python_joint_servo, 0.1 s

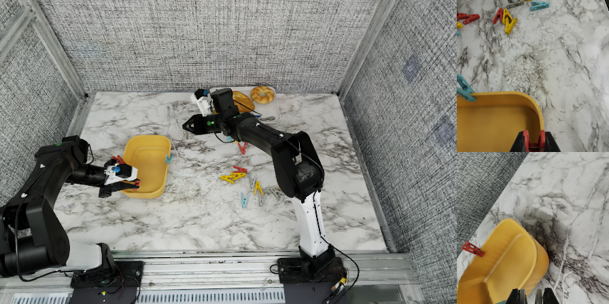R joints 31 124 95 -7 -36 23, 449 80 147, 28 83 -49, 57 -55 -61, 15. L joints 14 80 55 -70 50 111, 228 226 146, 12 -76 -64, -98 1 -20, 15. Camera -158 -32 886, 56 -3 -83, -2 -100 2
right.servo_j([0.547, 2.160, 1.656, -0.118, -0.622, 0.397])
right.gripper.move(0.015)
left.servo_j([0.237, 1.395, 0.961, -1.217, 0.880, 1.939])
left.gripper.move(0.015)

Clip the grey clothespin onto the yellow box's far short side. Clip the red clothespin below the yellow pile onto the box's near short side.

right.servo_j([0.606, 2.344, 1.829, 0.243, -0.763, 0.158])
right.gripper.move(0.000)
left.servo_j([0.331, 1.433, 0.916, -1.234, 0.981, 1.941])
left.gripper.move(0.000)
